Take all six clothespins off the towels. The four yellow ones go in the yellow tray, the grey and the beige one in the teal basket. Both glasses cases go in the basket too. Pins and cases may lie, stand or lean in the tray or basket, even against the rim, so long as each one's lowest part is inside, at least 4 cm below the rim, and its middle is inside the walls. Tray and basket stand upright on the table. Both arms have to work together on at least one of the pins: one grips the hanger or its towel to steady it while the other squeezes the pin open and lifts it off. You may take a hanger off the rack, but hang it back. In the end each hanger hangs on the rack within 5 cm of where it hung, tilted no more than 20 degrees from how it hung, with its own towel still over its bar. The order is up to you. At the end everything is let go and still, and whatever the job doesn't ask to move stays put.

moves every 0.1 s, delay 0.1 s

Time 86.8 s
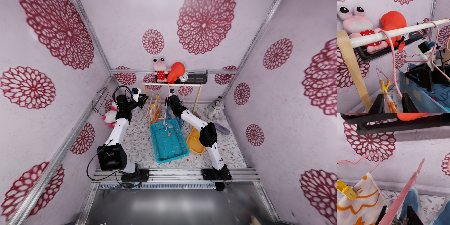C551 R497659419472527592596516524023 L457628391567502575574510434026

R499491499502493505500
R496482497504487511500
R500479493505488513500
R503476487505491513500
R502475481504495511500
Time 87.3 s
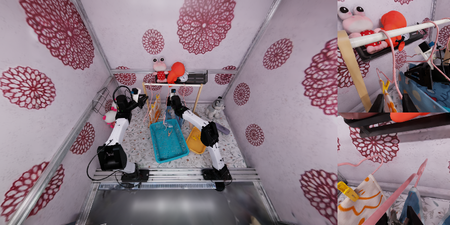C551 R499659419464523590592523531023 L457628391567502575574510434026

R501473478504496510500
R499471476504497508500
R499469475505497506500
R496468479505497505500
